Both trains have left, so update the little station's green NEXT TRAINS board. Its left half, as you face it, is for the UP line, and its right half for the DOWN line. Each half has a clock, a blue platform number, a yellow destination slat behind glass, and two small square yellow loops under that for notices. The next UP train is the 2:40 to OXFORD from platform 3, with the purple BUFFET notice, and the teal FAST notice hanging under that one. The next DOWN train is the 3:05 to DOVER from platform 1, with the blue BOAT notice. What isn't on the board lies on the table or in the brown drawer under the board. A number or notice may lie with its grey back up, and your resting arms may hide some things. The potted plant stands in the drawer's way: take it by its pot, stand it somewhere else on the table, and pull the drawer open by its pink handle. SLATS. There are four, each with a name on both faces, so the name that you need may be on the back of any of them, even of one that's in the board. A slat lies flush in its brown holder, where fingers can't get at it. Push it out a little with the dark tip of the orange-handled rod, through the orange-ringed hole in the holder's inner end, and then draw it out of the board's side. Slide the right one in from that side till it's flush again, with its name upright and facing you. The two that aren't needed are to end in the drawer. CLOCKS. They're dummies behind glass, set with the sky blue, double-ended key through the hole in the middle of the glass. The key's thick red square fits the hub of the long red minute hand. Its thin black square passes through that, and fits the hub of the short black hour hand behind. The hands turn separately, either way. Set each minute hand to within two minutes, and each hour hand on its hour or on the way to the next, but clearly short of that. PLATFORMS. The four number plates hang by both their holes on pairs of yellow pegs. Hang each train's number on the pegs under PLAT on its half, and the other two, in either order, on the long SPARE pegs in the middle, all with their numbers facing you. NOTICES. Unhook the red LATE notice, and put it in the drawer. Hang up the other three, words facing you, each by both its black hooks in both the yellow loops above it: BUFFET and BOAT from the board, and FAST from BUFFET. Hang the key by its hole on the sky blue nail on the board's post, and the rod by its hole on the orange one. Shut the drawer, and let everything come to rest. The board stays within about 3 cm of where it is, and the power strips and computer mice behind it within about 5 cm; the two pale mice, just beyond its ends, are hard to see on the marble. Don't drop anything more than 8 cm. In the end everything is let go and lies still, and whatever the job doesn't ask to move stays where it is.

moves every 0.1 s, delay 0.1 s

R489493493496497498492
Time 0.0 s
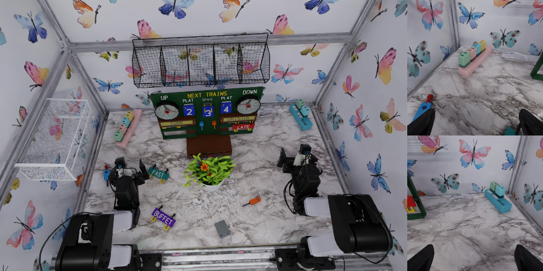C556 R589702372511519598599499489094 L419706358470524592595498532095

R478486485492493496492
R469479479489490495495
R479488484490494495500
R479500484484494494491
R477508482480494492491
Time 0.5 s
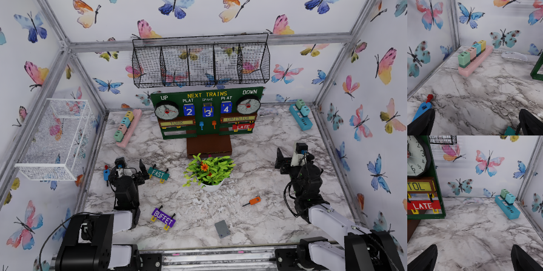C556 R580692366501521598600496499084 L419706358470524592595498532095

R473500479481493492495
R472492478483492491491
R472496476481492490492
R476501477481493490500
R476501475481493489491
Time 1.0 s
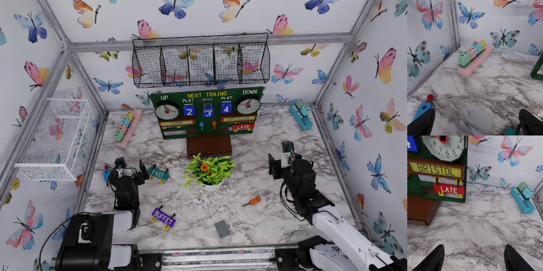C556 R566688359490538592598488515070 L419706358470524592595498532095

R475500475482492488491
R478498477485493489495
R477498478485493489492
R476500478484493487492
R480500481486494489495
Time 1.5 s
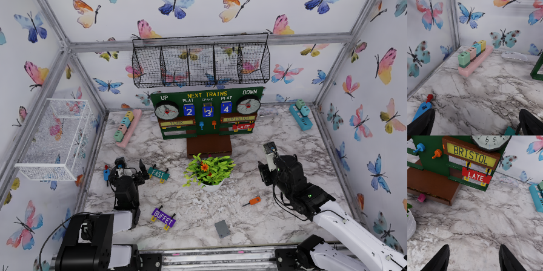C556 R553686351483556581592480533056 L419706358470524592595498532095

R479499481486494489491
R477500479485493488491
R480500483487494489495
R477499482487493489491
R477501481487493488492
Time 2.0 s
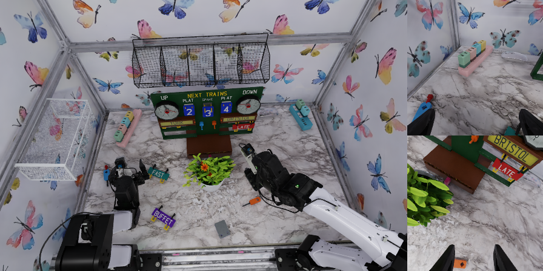C556 R539685344480571568583475550044 L419706358470524592595498532095

R481500484489495489500
R478502483489493488492
R478504482488492487492
R482502486490494489500
R478504484489492488500
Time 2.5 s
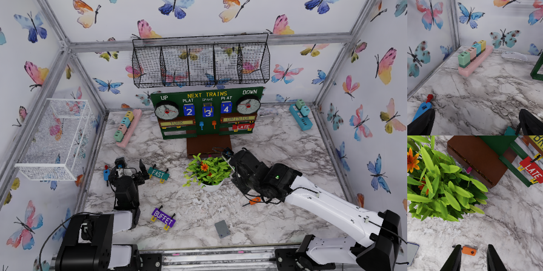C556 R527686338483582555571472564031 L419706358470524592595498532095

R476505483487491487500
R478504485489492489500
R476508483488490488500
R476510481487489486500
R479508485489490488500
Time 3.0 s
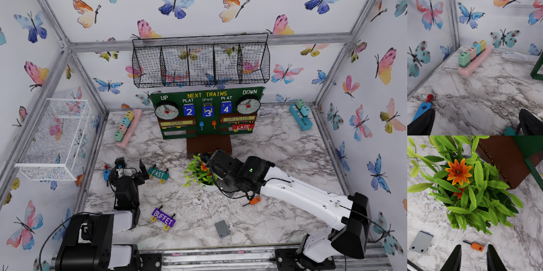C556 R515687334488589543559471575031 L419706358470524592595498532095

R478510484488489487500
R483511484488489486500
R480509485489489486500
R484511485490489487500
R491511486491491488500
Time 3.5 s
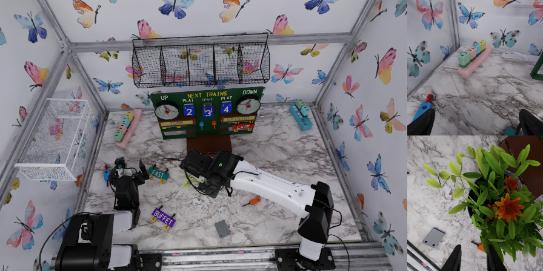C556 R502690330494595532545474585031 L419706358470524592595498532095

R496509489492493489500
R497507491493494491500
R498507491494495492500
R499507490495495492500
R499506491495495492500
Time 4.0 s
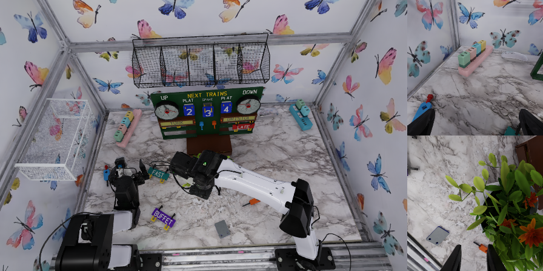C556 R497693329499596527537476590031 L419706358470524592595498532095

R498506492495496492500
R499506493495496493500
R503505492496497494500
R506504492496498494500
R506503493497498495500
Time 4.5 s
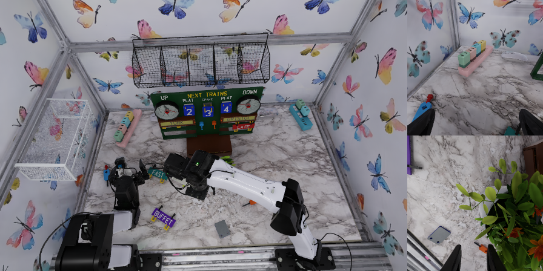C556 R494694328502597524532476592031 L419706358470524592595498532095

R505502494497499496500
R505503494497499496500
R505503494497499496500
R504503495498499496500
R503502497
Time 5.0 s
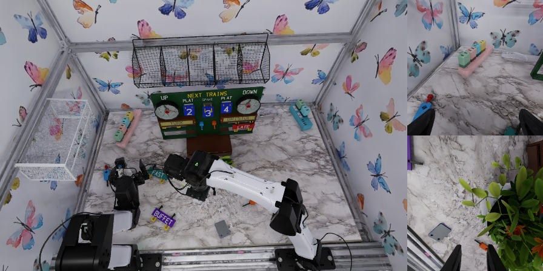C556 R495695327504597523531477592031 L419706358470524592595498532095

R502500498
hold
hold
hold
hold
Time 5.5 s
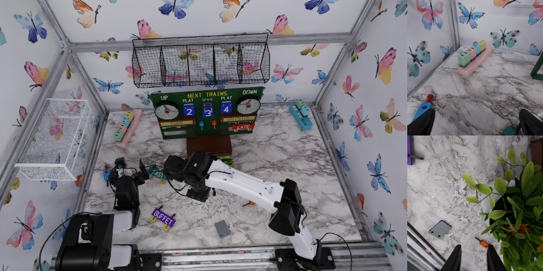C556 R496695326506597522530477593031 L419706358470524592595498532095

hold
R503510510
R507518518
R507519518
R507518519
R503514517502501504500
R502514514502500503500
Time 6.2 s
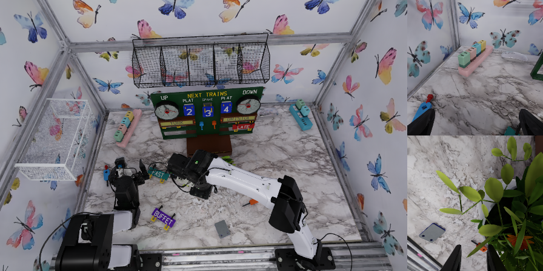C556 R499702330509597521529478593031 L419706358470524592595498532095

R501511511502500504500
R499506510502500505500
R499505508502500504500
R499500506502501504500
R499500506502501504500
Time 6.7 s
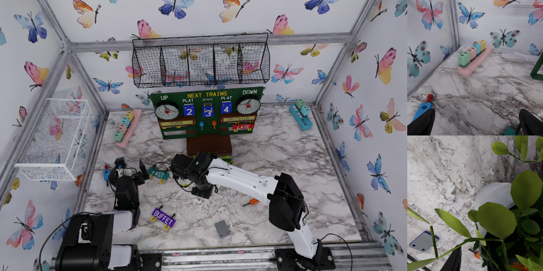C556 R499708333508597521529478593031 L419706358470524592595498532095

R501502505501501503500
R502504505
R502503505
R502502504
R501500503
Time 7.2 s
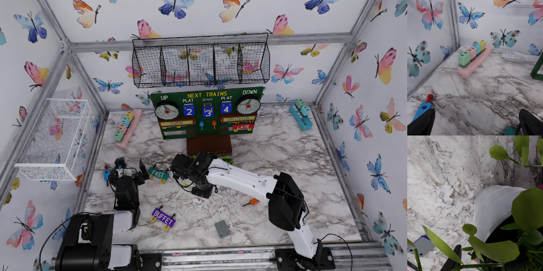C556 R499710334508597521529477593031 L419706358470524592595498532095

R501498503
R502497503
R502497503
R502497503
R502497502
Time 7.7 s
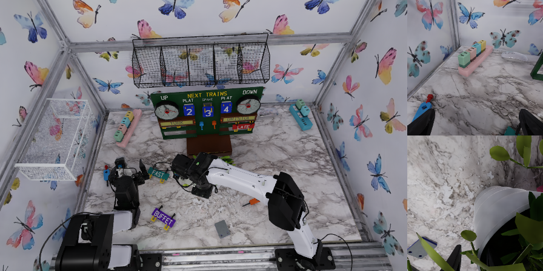C556 R499711334507597521529478593031 L419706358470524592595498532095

R501496501
R500494500
R499493500
R499495500
hold
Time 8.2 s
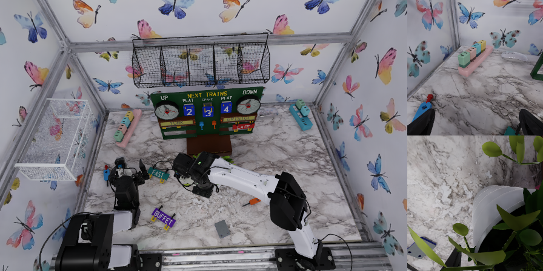C556 R499710335506597521530478593031 L419706358470524592595498532095

hold
R500501500500500500469
R500501500500500500469
R500501500500500500489
R501500501501500499495
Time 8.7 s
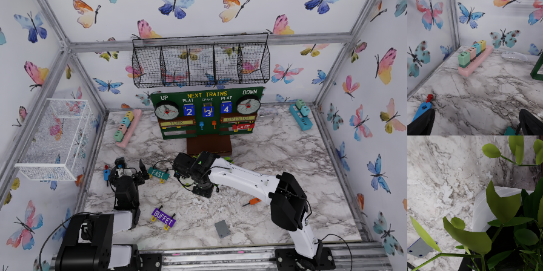C556 R499710334505598521530478593005 L419706358470524592595498532095

R501500501501500499495
R501500501501500499495
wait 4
R501489501
R501478501
R508467500
R515461500501502500495
R531472496500503499495
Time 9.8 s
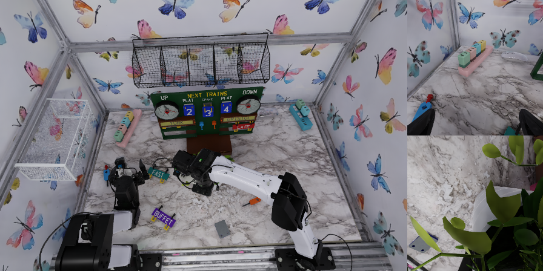C556 R499705334505598521530478593005 L419706358470524592595498532095

R544479495500504499495
R547485495500505500495
R545490495500505501495
R540494496500504502495
R537497495500503502495
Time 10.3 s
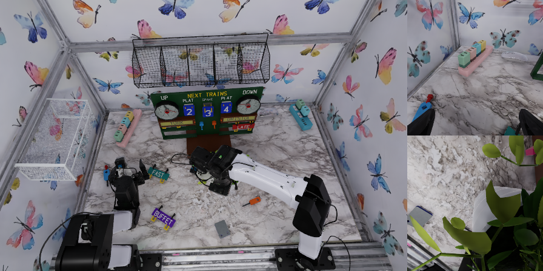C556 R517700332510598519535479591005 L419706358470524592595498532095

R536496495501503503495
R536496495501503503495
R534496495500503504495
R535496495500503504495
R537497494500503503495
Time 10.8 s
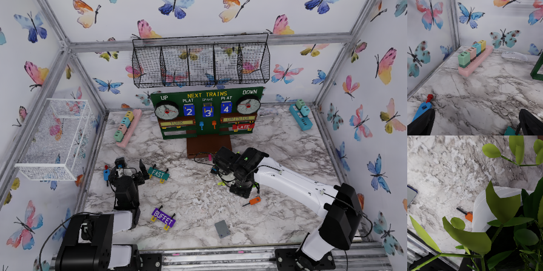C556 R534700330511598518541479589005 L419706358470524592595498532095

R535498493500503503495
R535498493500503503495
R535499493500503503495
R534499493499503503495
R535499492499503502495
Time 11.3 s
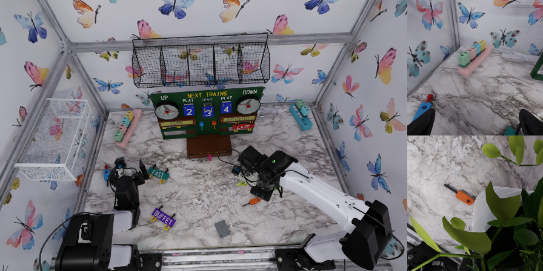C556 R552699327511598517548480585005 L419706358470524592595498532095

R536499492499502502495
R535500491499502502495
R536500490499502502495
R536500489499501501495
R535500489499501501495
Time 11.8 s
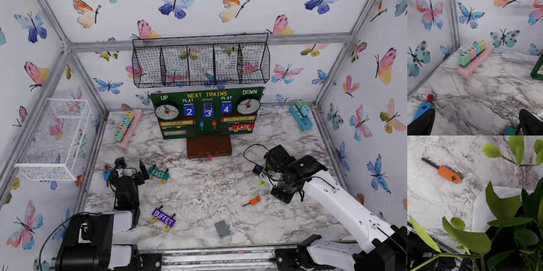C556 R568699325511598518556479580005 L419706358470524592595498532095

R535500488499501501495
R536501488498501501495
R534501489499501502495
R534501489499500501495
R534501488499500502495
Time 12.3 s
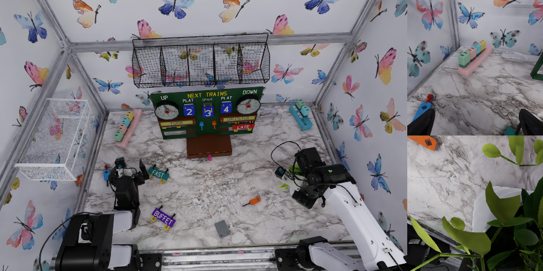C556 R586699321514598516563479574005 L419706358470524592595498532095

R532500489500499502495
R532500489500499501495
R532500490500499501495
R531501491501499501495
R532502491502499501495
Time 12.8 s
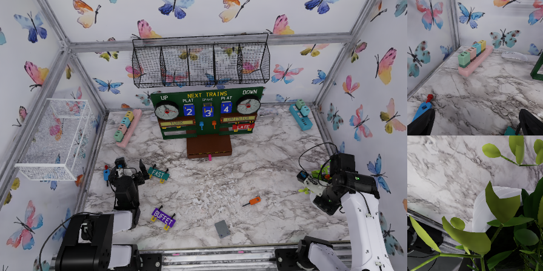C556 R602699315517598513570478568005 L419706358470524592595498532095

R532503493503499500495
R530502496504499500495
R520509503504497500495
R510515508505495501495
R503520511504494501495
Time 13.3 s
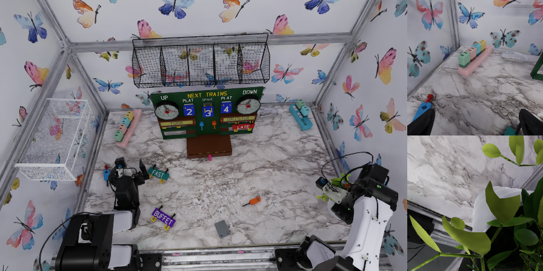C556 R615701309519598511575478563005 L419706358470524592595498532095

R502515512505496501495
R503510513506497500495
R503507513506498500495
R503507512506499501495
R502507511506499501495
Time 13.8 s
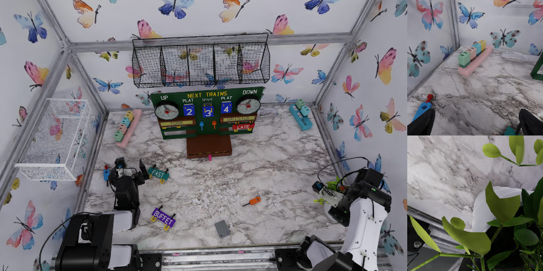C556 R615707309518598510573479566005 L419706358470524592595498532095

R501505511506499501495
R501505511505499501495
R501505512505499501495
R500505511505499501495
R499504510505499502495
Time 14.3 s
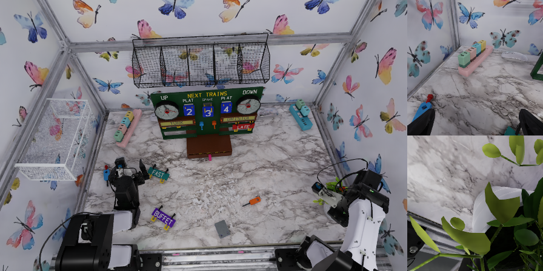C556 R616710309519597512573478565005 L419706358470524592595498532095

R499504508504499502495
R498504508503499502495
R498503508503499503495
R498503507503499503495
R498503506503499503495
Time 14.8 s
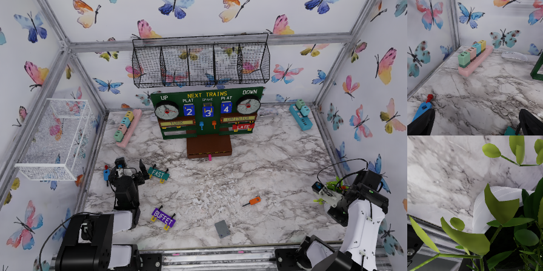C556 R616710310520597513572476565005 L419706358470524592595498532095

R497503506502499503495
R497503506502499503495
R497503505502499503495
R497503504501499502495
R497502502
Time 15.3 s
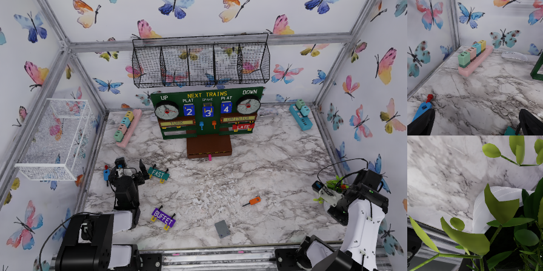C556 R616710311519597515572476565005 L419706358470524592595498532095

R497502501
R498502500
R498502499
R498501499
R498501499
R497501499
R498501499
R498501499
R498501499
R498501499
R498501499
R498501499500500501521
R498501499500500501521
R499501498500500501516
R502497498
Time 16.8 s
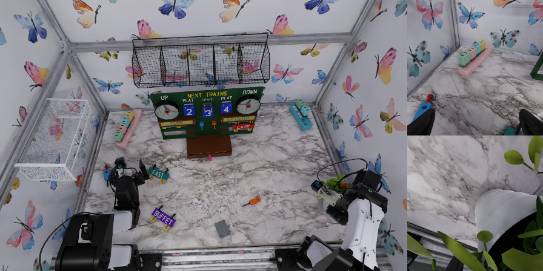C556 R615711312517597516572477565024 L419706358470524592595498532095

R503497498
R502497498
R500488497
R498479496
R495467493
R492459490
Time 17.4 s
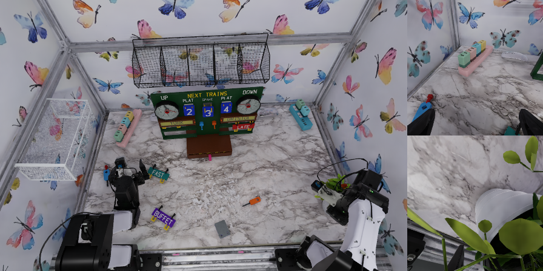C556 R614709311516597517572477565025 L419706358470524592595498532095

R485455483
R478453477
R482469479497501500500
R490484484496502501500
R497498488495503501500
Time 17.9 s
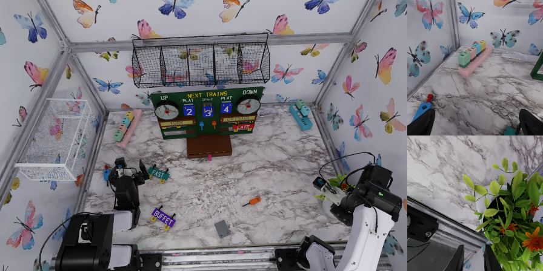C556 R609692307517596520570473566025 L419706358470524592595498532095

R501499494496503500500
R504498498498503498500
R505497499499503498500
R505497500
R503497501
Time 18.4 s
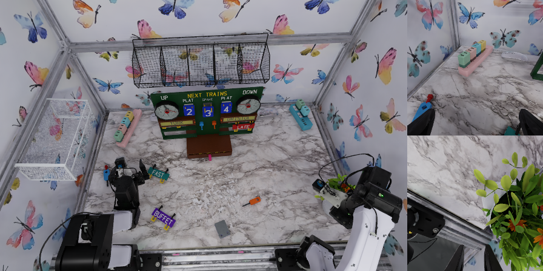C556 R608692305517597517572476566025 L419706358470524592595498532095

R502498500
hold
hold
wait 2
L515503502498501499489
L529506504495503498489
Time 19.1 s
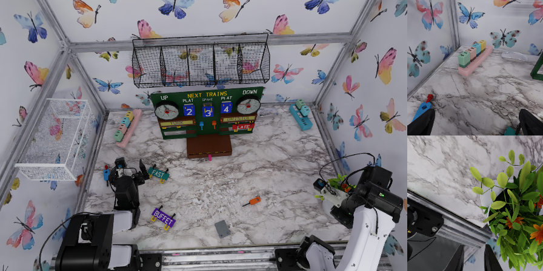C556 R609692305518597517572475565025 L419706358470524592595498532092

L540508505493504497494
L538508506493502496488
L536510505492500496488
L534512504491499496494
L534514503490498497489
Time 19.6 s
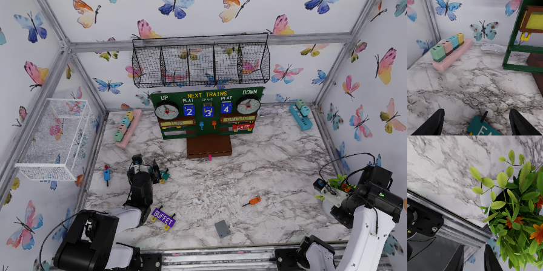C556 R609692305518597517572475565025 L437708361480531593597496522073

L534515503490498498489
L533515503491498498493
L533515503491498499488
L533514503491498499488
L534512503491498499494
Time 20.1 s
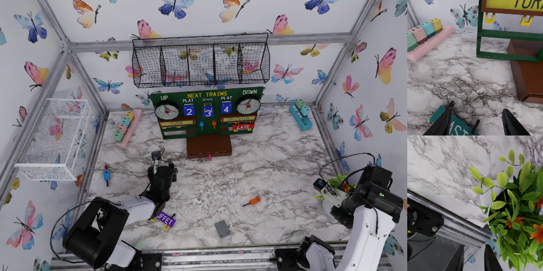C556 R609692305518597517572475565025 L454712364486541590598495518054

L534513503491499500489
L534514502491499501490
L533515501491499501494
L534514501491499501495
L534514502491499502495
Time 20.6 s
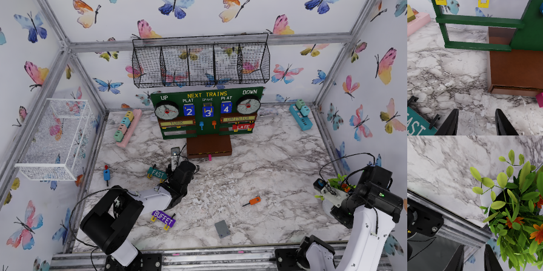C556 R609692305518597517572475565025 L472715367491549586599495514040

L533514502491499502500
L534515502491499503500
L533515501492500503500
L531514501492500504500
L518512499494499504500
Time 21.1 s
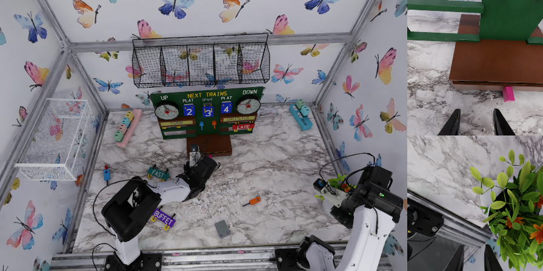C556 R609692305518597517572475565025 L490719370495557582599495510036

L514510499495498504500
L511510499495498504500
L513509501496499504500
L511508500496499503500
L508508499497499503500
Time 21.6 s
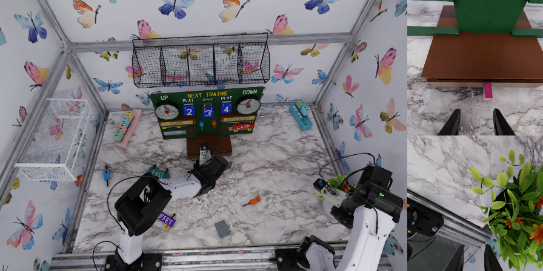C556 R609692305518597517572475565025 L498721371496560580600496508036

L506507499497499503500
L506507500497499503500
L506507500497499503500
L506507500497499503500
L505507499497499503500
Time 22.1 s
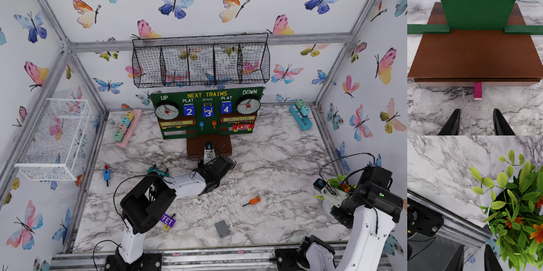C556 R609692305518597517572475565025 L502722371496562578600497508036

L502507499498499503500
L500506498498499503500
L498506499498499503500
L498505499499499502500
L499505499
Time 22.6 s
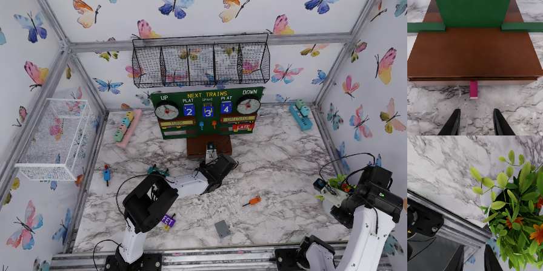C556 R609692305518597517572475565025 L503722371496563578600498507036

L499505499
L498504499
L498502500
hold
L499499501
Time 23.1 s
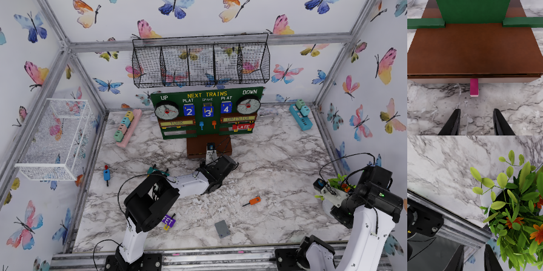C556 R609692305518597517572475565025 L503724371495564577600499508036

hold
hold
hold
hold
L498505507500499501500
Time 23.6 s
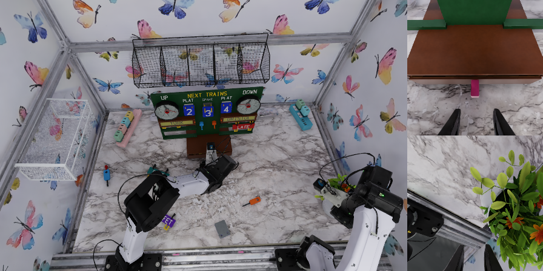C556 R609692305518597517572475565025 L503723371494563577600499508036

L497510513
L497512515
L496511515
L498506516
L501502515
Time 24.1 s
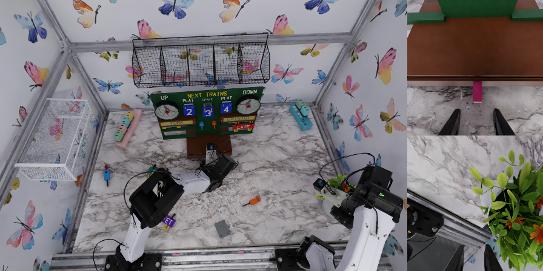C556 R609692305518597517572475565025 L502728373491564576599502510036

L503500513
L503501511
L503502511
L503504512
L503503510
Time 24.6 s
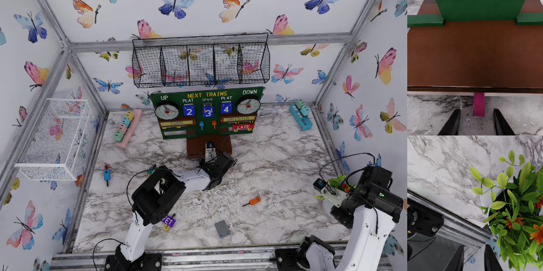C556 R609692305518597517572475565025 L501730377491564577599502511036

L503501508
L504499506500502498500
L504498505500502498500
L503499504
L501500502
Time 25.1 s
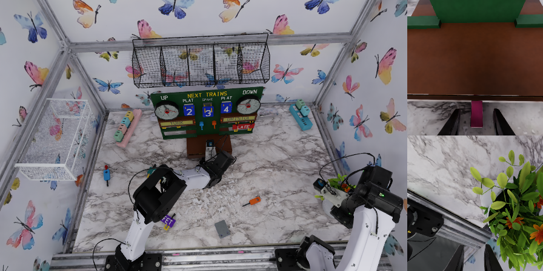C556 R609692305518597517572475565025 L502730379492563577600500510036

hold
hold
L500501500500500500470
L500501500500500500470
L500501500500500500486
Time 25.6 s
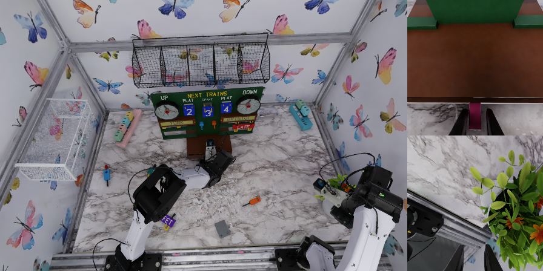C556 R609692305518597517572475565025 L502730379493564577600500509016

L501500500500500500495
L501500500500500500495
L501500500500500500495
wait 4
L502501494
L503501488500501500490
L503501477
L501501467
L501502455
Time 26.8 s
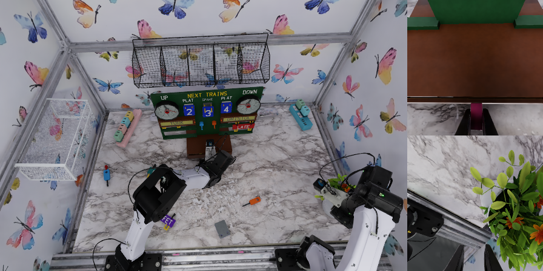C556 R609692305518597517572475565025 L502730379493563577600500509012

L501502450
L501502450
L501502451
L501502452
L500502455
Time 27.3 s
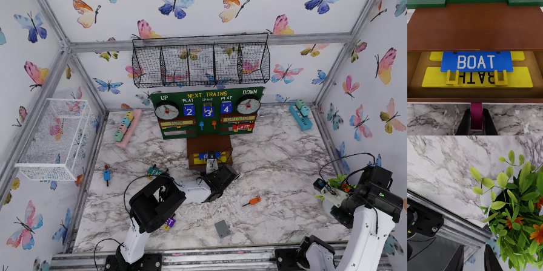C556 R609692305518597517572475565025 L503730364493562578600500509012

L500502461
L500502466
L500502469
L500502472
L499502474
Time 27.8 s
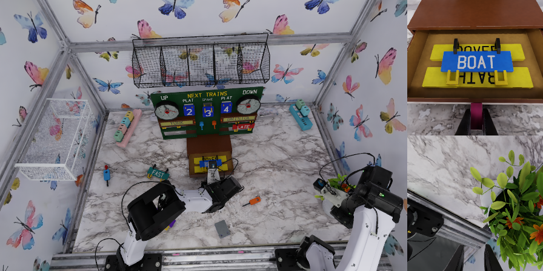C556 R609692305518597517572475565025 L504730354492562578600501510012

L499502476
L499502479
L499502480
L499502479497501500490
L499502478497501500490
